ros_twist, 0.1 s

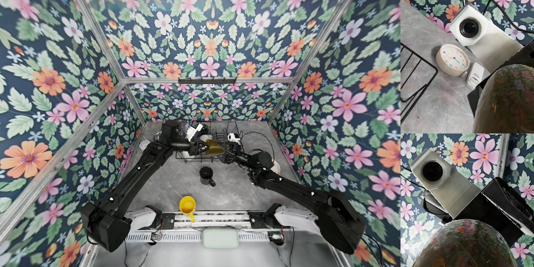R 249 -16 334, 28 91 29, 14 26 -96, 67. L 269 33 321, 12 -95 -29, -78 -27 56, 38. Camera -48 64 801, 63 0 -77, -1 -100 0

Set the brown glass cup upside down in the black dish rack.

right_twist: {linear: {x: 0.001, y: -0.003, z: -0.003}, angular: {x: 0.00, y: 0.00, z: 0.00}}
right_gripper: {position: 0.027}
left_twist: {linear: {x: -0.046, y: 0.092, z: 0.020}, angular: {x: -0.01, y: 0.05, z: -0.15}}
left_gripper: {position: 0.039}
